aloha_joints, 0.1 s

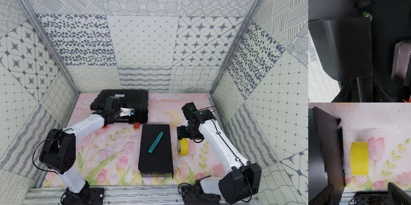R joints 14 78 73 -78 2 15, 242 -243 181, 12 0 -99, -1 -100 0, 79. L joints -22 102 70 -10 -11 82, 473 154 142, 74 -10 -66, -66 9 -75, 26. Camera -89 -39 894, 63 -3 -78, -3 -100 2
[-0.382, 1.775, 1.224, -0.171, -0.197, 1.429, 0.29, 0.250, 1.360, 1.281, -1.360, 0.035, 0.270, 0.91]

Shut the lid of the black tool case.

[-0.380, 1.740, 1.159, -0.118, -0.288, 1.365, 0.28, 0.250, 1.360, 1.281, -1.360, 0.035, 0.270, 0.92]
